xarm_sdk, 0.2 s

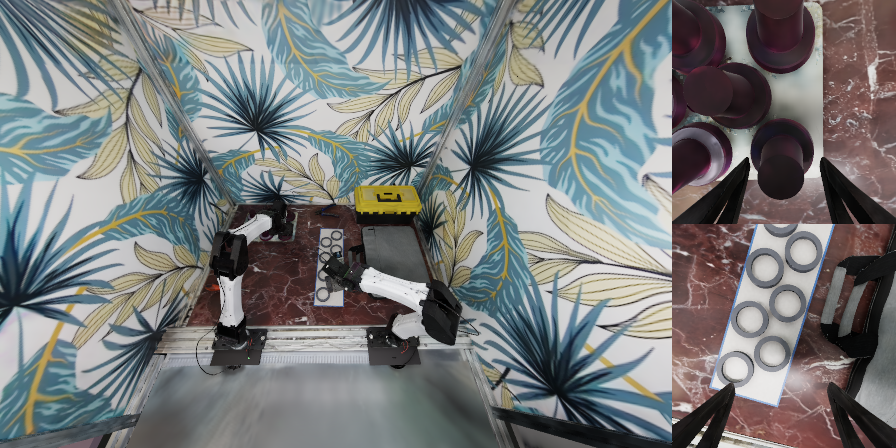R 200 -96 96, 37 10 -93, 26 -97 0, 93. L 491 200 49, 36 -1 -93, -3 -100 0, 70. Camera -110 -56 888, 62 -2 -79, -2 -100 2
right.set_servo_cartesian([200.5, -96.0, 96.3, 179.9, -22.3, 15.2])
right.set_gripper_position(850)
left.set_servo_cartesian([490.9, 199.6, 49.2, -180.0, -21.3, -1.6])
left.set_gripper_position(637)

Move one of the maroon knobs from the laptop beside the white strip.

right.set_servo_cartesian([200.5, -96.0, 96.4, 179.9, -22.3, 15.1])
left.set_servo_cartesian([488.1, 203.2, 33.9, -178.9, -21.6, -1.5])
left.set_gripper_position(349)
